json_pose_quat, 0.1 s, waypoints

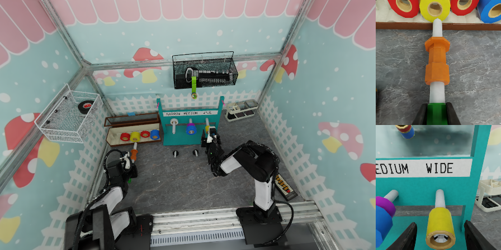R 420 -114 156, 100 -3 1, -3 -100 -2, 58. L 288 344 54, 77 2 -64, 4 -100 2, 21. Camera -96 34 852, 64 -3 -77, -7 -100 -1
{"right": {"position": [0.420, -0.114, 0.156], "rotation": [0.002, 0.703, -0.016, 0.711], "gripper": 0.058}, "left": {"position": [0.288, 0.344, 0.054], "rotation": [0.001, 0.904, 0.025, 0.426], "gripper": 0.021}}

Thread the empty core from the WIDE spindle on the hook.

{"right": {"position": [0.424, -0.116, 0.150], "rotation": [0.003, 0.707, -0.019, 0.706]}, "left": {"position": [0.293, 0.348, 0.060], "rotation": [-0.006, 0.898, 0.029, 0.439], "gripper": 0.000}}
